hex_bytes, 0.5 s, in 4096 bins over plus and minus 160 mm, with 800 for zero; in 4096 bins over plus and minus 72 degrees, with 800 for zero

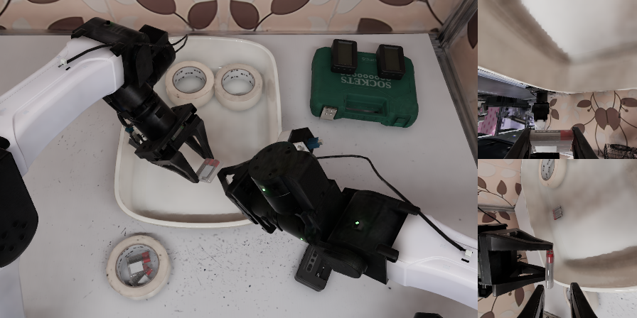R 8 541 250, -54 62 57, 57 77 -30, 24. L -45 569 289, 60 71 -36, 49 2 87, 41. Camera 729, 3 88 47, 100 -4 0

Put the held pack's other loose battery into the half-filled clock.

7F58358457E37FC7FCBC87F57FD8017FB8027FEBB5
